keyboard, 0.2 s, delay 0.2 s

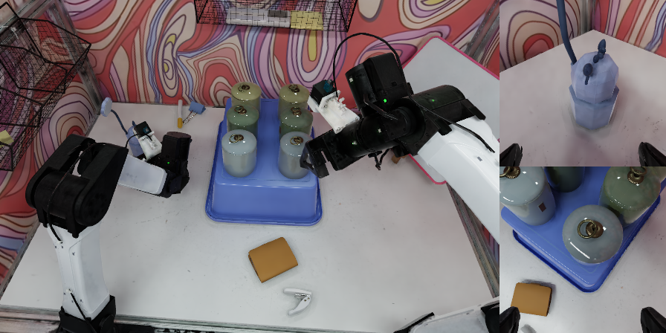R 148 460 420, -32 82 48, 83 -1 56, 93. L -286 666 599, -62 35 70, 75 1 66, 88. Camera 736, 0 77 64, 100 0 0

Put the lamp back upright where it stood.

L> x1
